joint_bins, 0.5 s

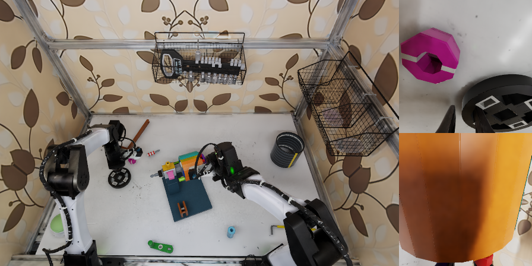R joints 30 84 48 -3 -1 -83, 358 -94 151, 68 41 -61, 59 20 78, 20. L joints -1 124 91 -59 -7 65, 396 313 22, -5 12 -99, -91 -41 -1, 20. Camera -112 -78 901, 63 3 -78, 2 -100 -2

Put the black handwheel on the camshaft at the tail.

128 128 128 128 128 128 0 128 127 128 127 128 129 0
